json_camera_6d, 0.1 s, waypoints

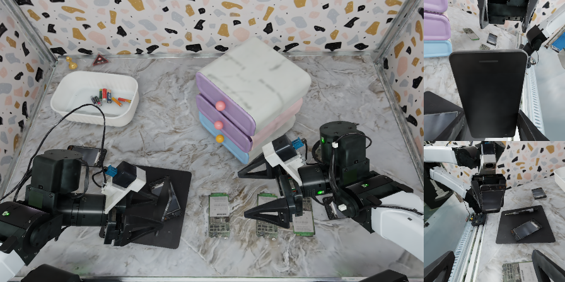R 68 97 518, -97 19 11, -5 -65 76, 88. L -110 139 532, 91 13 38, 22 63 -75, 57. Camera 697, -2 -50 -87
{"right": {"position": [0.068, 0.097, 0.518], "rotation": [-0.217, -0.734, -0.643, -0.047, -0.650, 0.758], "gripper": 0.088}, "left": {"position": [-0.110, 0.139, 0.532], "rotation": [0.340, -0.766, -0.545, 0.218, 0.628, -0.747], "gripper": 0.057}}

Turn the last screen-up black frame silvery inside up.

{"right": {"position": [0.050, 0.081, 0.483], "rotation": [-0.104, -0.716, -0.691, -0.078, -0.686, 0.723], "gripper": 0.089}, "left": {"position": [-0.070, 0.106, 0.487], "rotation": [0.089, -0.785, -0.613, 0.165, 0.618, -0.769], "gripper": 0.016}}
